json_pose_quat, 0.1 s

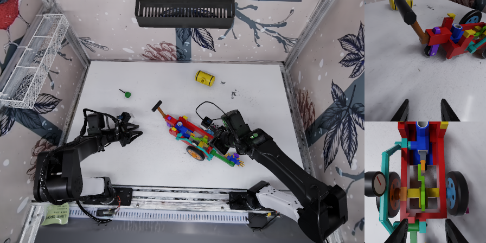R 218 -129 127, 33 42 -84, 83 -56 4, 46. L 276 199 71, 43 -78 -45, -83 -54 14, 37. Camera -100 -22 908, 45 3 -89, 4 -100 -1
{"right": {"position": [0.218, -0.129, 0.127], "rotation": [0.113, -0.846, -0.454, -0.255], "gripper": 0.046}, "left": {"position": [0.276, 0.199, 0.071], "rotation": [0.302, 0.766, -0.372, 0.429], "gripper": 0.037}}

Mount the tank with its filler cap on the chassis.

{"right": {"position": [0.248, -0.130, 0.147], "rotation": [0.096, -0.838, -0.471, -0.259], "gripper": 0.047}, "left": {"position": [0.303, 0.206, 0.077], "rotation": [0.251, 0.798, -0.302, 0.458], "gripper": 0.040}}
